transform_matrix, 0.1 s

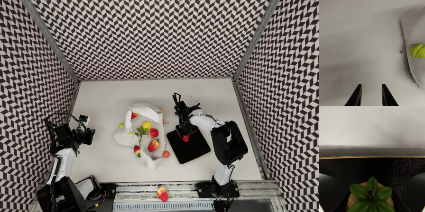R 291 -163 45, 1 1 -100, 38 -93 0, 51. L 291 353 114, 72 -19 -67, -25 -97 0, 29. Camera -111 -29 978, 54 1 -84, -1 -100 -2
right matrix: 0.925 0.379 0.014 0.291 0.379 -0.925 0.008 -0.163 0.016 -0.002 -1.000 0.045; gripper: 0.051
left matrix: 0.645 -0.252 0.721 0.291 -0.170 -0.968 -0.186 0.353 0.745 -0.003 -0.667 0.114; gripper: 0.029

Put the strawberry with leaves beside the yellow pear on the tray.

right matrix: 0.926 0.378 0.006 0.288 0.378 -0.926 0.005 -0.164 0.008 -0.003 -1.000 0.031; gripper: 0.015
left gripper: 0.028
